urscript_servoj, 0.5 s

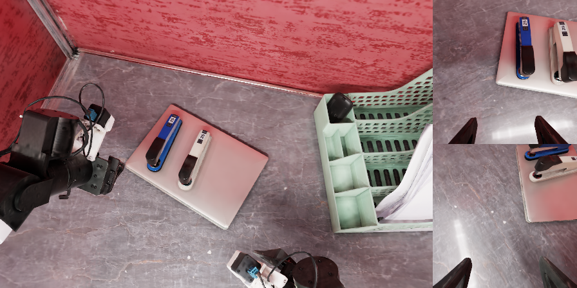R joints 34 77 50 -24 -25 -26, 255 -57 142, 25 65 -72, 93 -37 0, 80. L joints -4 91 76 -46 2 3, 394 270 168, 48 -7 -87, -14 -99 0, 66. Camera 242 -4 761, 38 10 -92, 23 -97 -1
servoj([0.5890, 1.3440, 0.8739, -0.4259, -0.4293, -0.4545]) # right
rq_move(36) # right
servoj([-0.0732, 1.5866, 1.3298, -0.8030, 0.0292, 0.0546]) # left
rq_move(76) # left

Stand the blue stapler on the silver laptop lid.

halt
